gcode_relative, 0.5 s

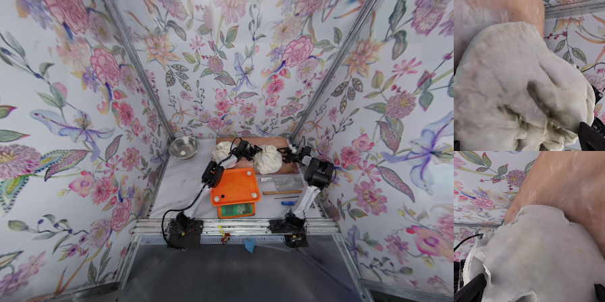R 501 -364 84, 61 72 -33, -3 -40 -91, 93. L 501 -190 87, 27 -90 -35, 0 -36 93, 93. Camera -127 59 893, 63 0 -78, 0 -100 0

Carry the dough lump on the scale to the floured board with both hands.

T1 G91 G1 X-1.1 Y-3.2 Z-12.2 A-0.8 B0.9 C-1.2 S92.8
T2 G91 G1 X7.6 Y13.4 Z-21.6 A2.4 B3.2 C1.7 S93.2
